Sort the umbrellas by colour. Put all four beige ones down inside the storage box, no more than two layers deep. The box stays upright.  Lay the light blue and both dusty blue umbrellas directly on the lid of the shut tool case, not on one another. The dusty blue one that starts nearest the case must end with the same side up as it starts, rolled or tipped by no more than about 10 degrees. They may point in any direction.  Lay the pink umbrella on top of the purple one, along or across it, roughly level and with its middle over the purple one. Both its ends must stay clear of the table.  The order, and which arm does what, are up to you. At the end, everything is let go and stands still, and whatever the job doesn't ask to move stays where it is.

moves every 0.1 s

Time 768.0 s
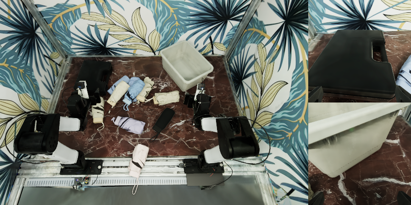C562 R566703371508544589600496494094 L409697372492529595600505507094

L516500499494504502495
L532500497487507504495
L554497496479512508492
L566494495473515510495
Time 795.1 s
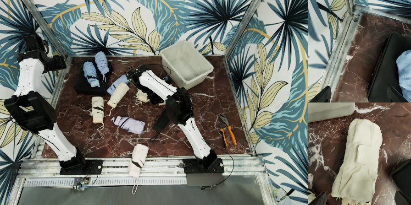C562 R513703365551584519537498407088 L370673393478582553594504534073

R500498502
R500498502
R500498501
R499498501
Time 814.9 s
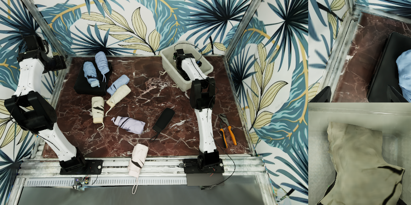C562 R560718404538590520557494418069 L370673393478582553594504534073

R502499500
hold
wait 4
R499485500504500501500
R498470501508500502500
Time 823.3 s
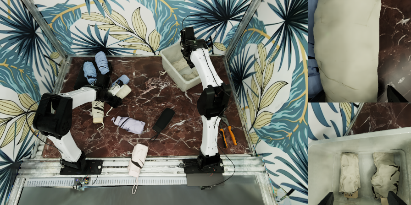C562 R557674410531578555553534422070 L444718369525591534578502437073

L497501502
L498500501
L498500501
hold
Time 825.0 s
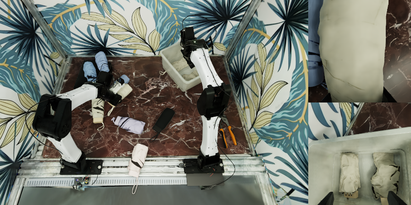C562 R557674410531578555553534422070 L448712367520593532582502443052

L567465497506472499490
L563484497505467499490
L551497501504464499490
L524516507503471500490
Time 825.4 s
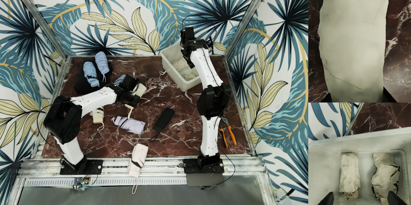C562 R557674410531578555553534422070 L472709361514592536592502460052

L505527511504478500490
L496522513505486500490
L497517513507491499490
L500505514507495499490
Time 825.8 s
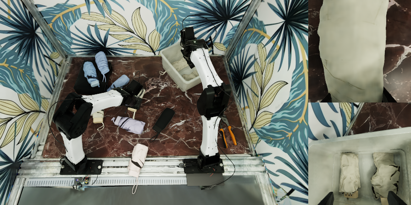C562 R557674410531578555553534422070 L472718362508593537596503473052

L499501511506497500490
L498500508504498501490
L497499506504498501490
L497499506504498501520
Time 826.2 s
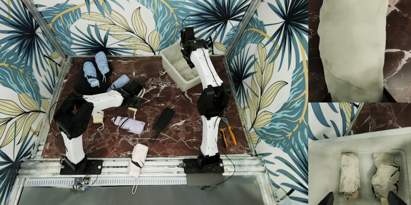C562 R557674410531578555553534422070 L473718363508592539596502474052

L497499506503498501520
L497499505503498501517
L497500502
L498501499
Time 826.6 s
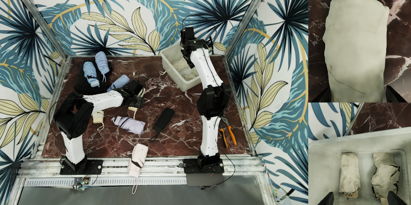C562 R557674410531578555553534422070 L473718365507590542597504476070

L498502497
L498502497
L498502497
L499501498
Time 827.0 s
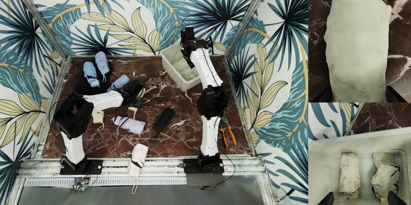C562 R557674410531578555553534422070 L472718365507590542597504476070

L500501498
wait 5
L500484499
L500468499
L487451500498504501500
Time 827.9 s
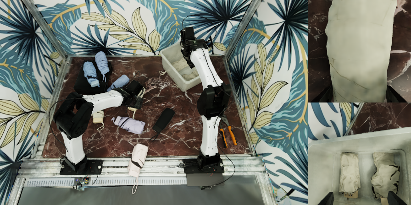C562 R557674410531578555553534422070 L471717363505592539597506475070

L476434504497508500500
L459443514493517502500
L447461521488526505500
L444484527485530507500
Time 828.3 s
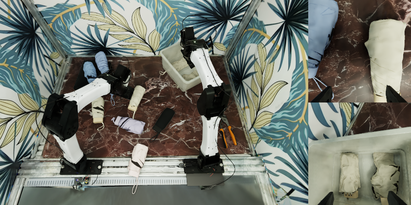C562 R557674410531578555553534422070 L457700372506594534594506467070

L447498528483531508500
L460506525484529506500
L468505522486527504500
L479500514489523502493
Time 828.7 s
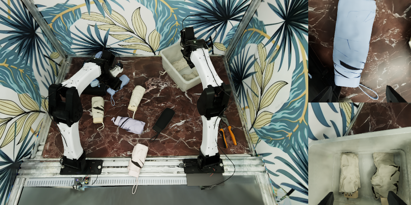C562 R557674410531578555553534422070 L440702384505598520585507448069

L485497511491519501493
L494497502493514500495
L500498497495510499500
L504499494496507499500
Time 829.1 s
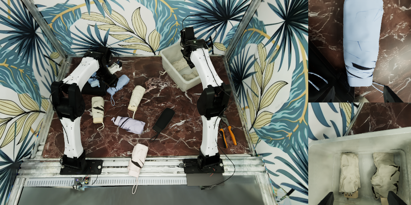C562 R557674410531578555553534422070 L437701387505599514579505439064

L505498497498505498500
L505498500499504498500
L505498501500503498500
L504498501
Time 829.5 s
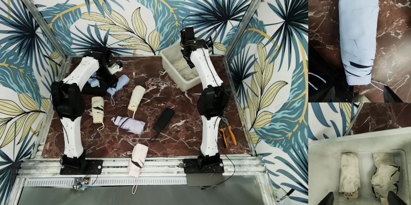C562 R557674410531578555553534422070 L437701386505599513577504436064

L503499500
hold
hold
hold
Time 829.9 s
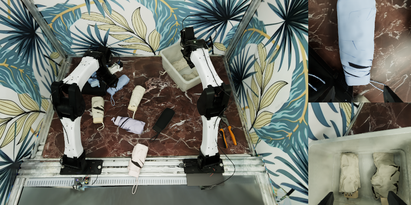C562 R557674410531578555553534422070 L438701386507599513576503436064

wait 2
L505507509
L511514517501500499500
L516525524502500498500
L521534524502501498500
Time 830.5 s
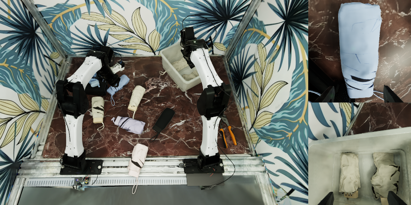C562 R557674410531578555553534422070 L440706391507599512576503435064

L519534521502500498500
L516531519503499498500
L511521514504499498500
L508513512504498498500
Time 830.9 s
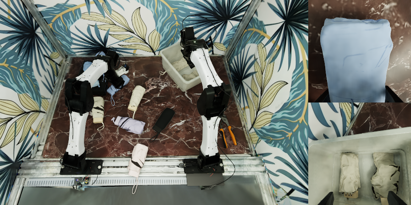C562 R557674410531578555553534422070 L443717395508599512575502434064

L506506509504498498500
L505505505
L504505502
L504505500
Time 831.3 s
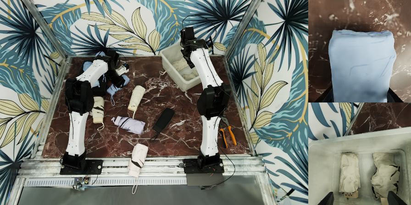C562 R557674410531578555553534422070 L444717397509598515576503435064

L503505499
L503505498
L502504498
L501502499
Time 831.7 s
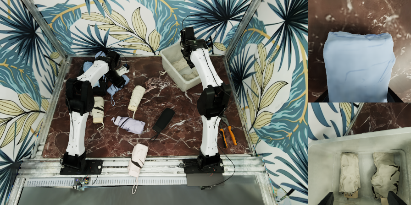C562 R557674410531578555553534422070 L445718397509598515576503435064

hold
hold
hold
hold
L499500499500501501460
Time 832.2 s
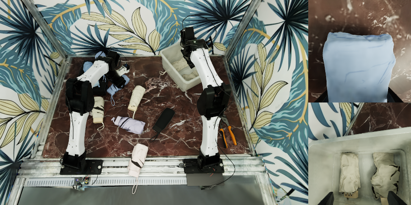C562 R557674410531578555553534422070 L445718397509598515576503436058

L499500499500500501460
L499500499500500501460
L499500499500500501460
L499500500500500501460
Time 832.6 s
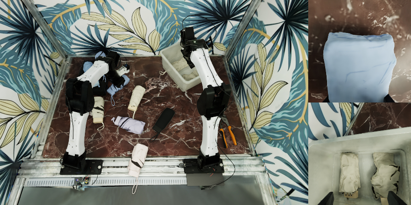C562 R557674410531578555553534422070 L445718397509598515576503435048

L499500499500500501460
L499483499
L499466499
L502445495500497500490
L505428492502493500490
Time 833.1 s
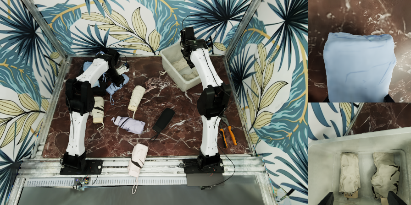C562 R557674410531578555553534422070 L445712396508599513577502436048

L510419478502484500490
L513411464502476500490
L499406461504467499490
L482406466506461499490
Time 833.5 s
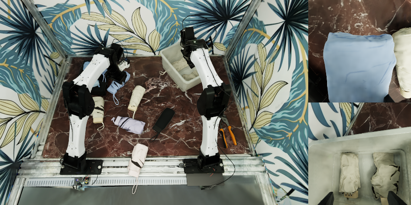C562 R557674410531578555553534422070 L450694386505599512588502452048

L449425480506458499490
L423448490504457501490
L407470501502462502490
L403481506502467502490
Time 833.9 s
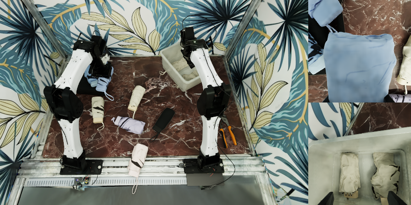C562 R557674410531578555553534422070 L429682383499599514600502490048

L410484510504471502490
L415486512504473501490
L426493516505472501490
L434501520505470502490
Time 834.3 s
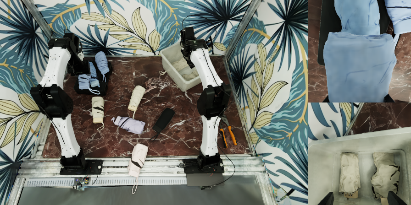C562 R557674410531578555553534422070 L402683385494599513598503521048

L450516519503475502490
L461525520504480502490
L476529519505488502490
L484531517506493502490
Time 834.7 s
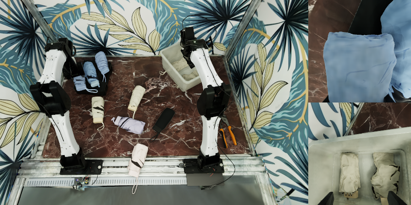C562 R557674410531578555553534422070 L393694388492599509592504538048

L489525515506496502490
L490517515507498502490
L490503516508498503490
L491497512507498502490
